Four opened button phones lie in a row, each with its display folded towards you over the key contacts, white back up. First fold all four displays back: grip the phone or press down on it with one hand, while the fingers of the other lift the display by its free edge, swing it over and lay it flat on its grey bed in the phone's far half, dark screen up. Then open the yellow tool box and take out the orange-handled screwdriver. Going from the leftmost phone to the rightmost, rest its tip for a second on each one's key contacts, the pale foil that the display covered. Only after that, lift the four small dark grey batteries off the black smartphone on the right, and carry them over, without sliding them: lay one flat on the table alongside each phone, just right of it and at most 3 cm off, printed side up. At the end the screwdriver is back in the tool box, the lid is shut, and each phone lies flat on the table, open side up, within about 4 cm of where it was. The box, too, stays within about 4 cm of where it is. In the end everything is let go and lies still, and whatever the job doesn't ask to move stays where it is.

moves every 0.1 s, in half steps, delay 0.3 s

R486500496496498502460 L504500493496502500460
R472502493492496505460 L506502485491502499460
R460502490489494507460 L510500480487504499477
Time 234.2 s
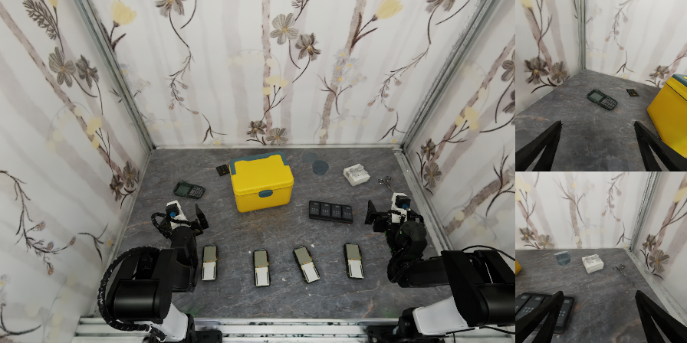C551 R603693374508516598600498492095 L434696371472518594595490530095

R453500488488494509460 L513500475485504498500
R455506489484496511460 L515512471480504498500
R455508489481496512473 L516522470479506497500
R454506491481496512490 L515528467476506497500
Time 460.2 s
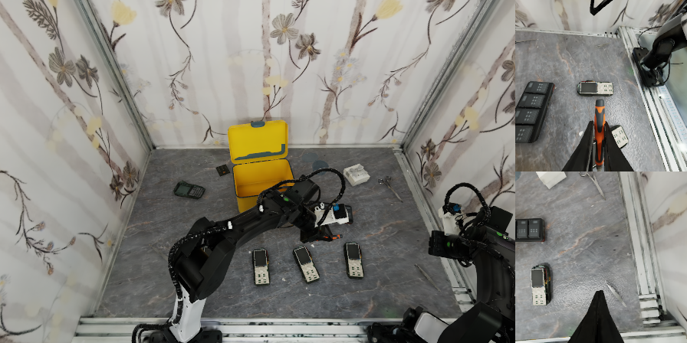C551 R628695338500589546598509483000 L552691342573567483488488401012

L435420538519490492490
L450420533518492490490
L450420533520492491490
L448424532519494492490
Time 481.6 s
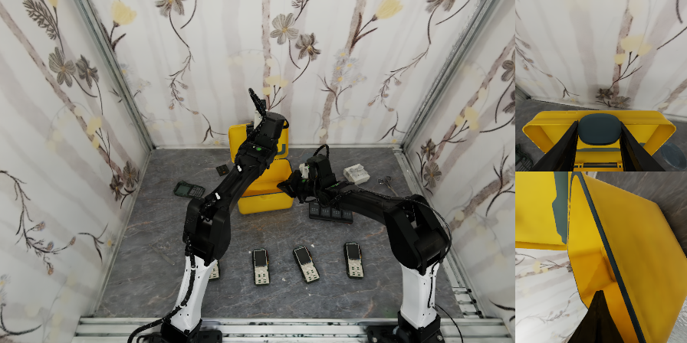C551 R516697394427553544545585473000 L499659433486534593599502514050

R506516494495500497500 L504484477505500499500
R504516493495500497500 L502484469507500500500
R504516493495500497500 L502486462507498500500
R504516493495500497500 L502486457509498501500
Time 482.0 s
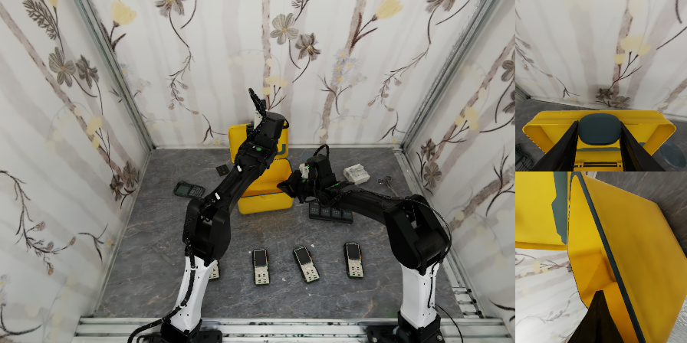C551 R516697394427553544546585473000 L499658432486534593599502514050

R504514493 L505492449512496500500
R503514495 L505496440512496500500
R503514495 L506500436513494501500
R503514495 L506506436513494501500
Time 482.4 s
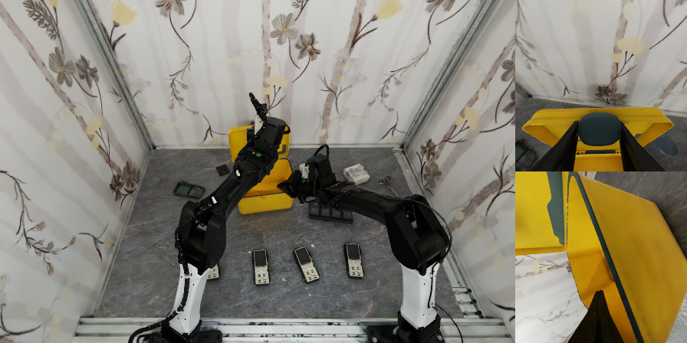C551 R516697394427553544546585473000 L500657425488533594599502512050

R502490497 L506508443513494501500
R500468496 L505512449512494500500
R503440495 L504512458511494502500
R505412496 L503516460511494502500
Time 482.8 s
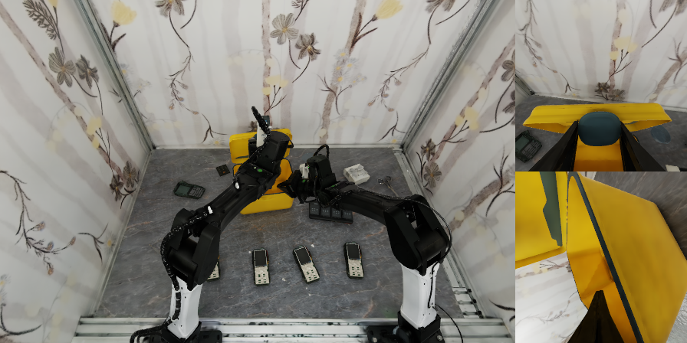C551 R516697394428553544546585473000 L502658414489529595599501511050

R515404490507498504500 L502516466511494502500
R523398488513496510500 L498518468509492501500
R536396482521494515500 L498522473508492502500
R549398480525494520500 L498526473506492501500
